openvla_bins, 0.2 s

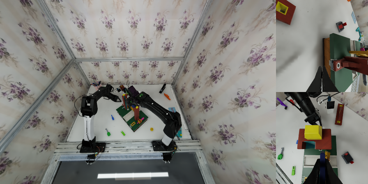R -81 81 787, -41 18 90, 74 -52 44, 9. L -198 102 980, 72 48 50, 53 8 -84, 0. Camera 883, 0 -65 -76

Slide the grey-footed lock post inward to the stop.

128 128 128 128 128 128 0 130 131 127 127 128 129 0
